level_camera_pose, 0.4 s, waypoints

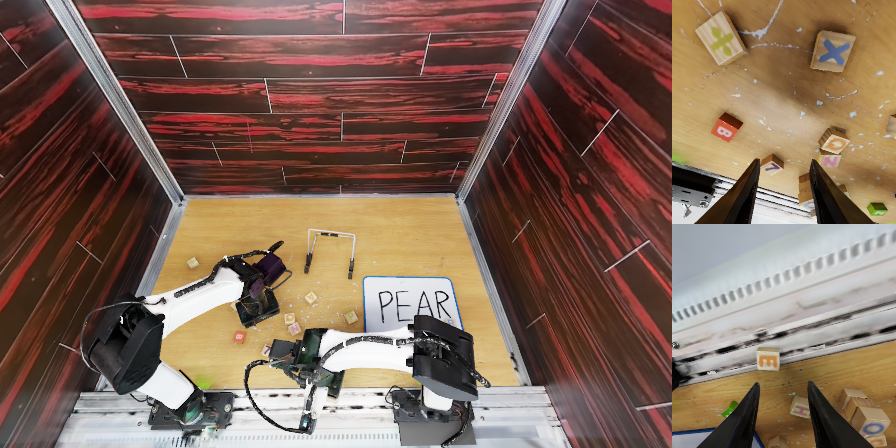R -30 846 140, 4 99 -12, -96 7 27, 48. L -208 841 313, -2 100 -2, 88 3 47, 47. Camera 908, 0 79 61, 100 0 0
R493711285504599488404507527048 L448710328498600498588503547047

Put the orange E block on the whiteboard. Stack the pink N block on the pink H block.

R498713281501600500405501530048 L462712327498600499586502550048
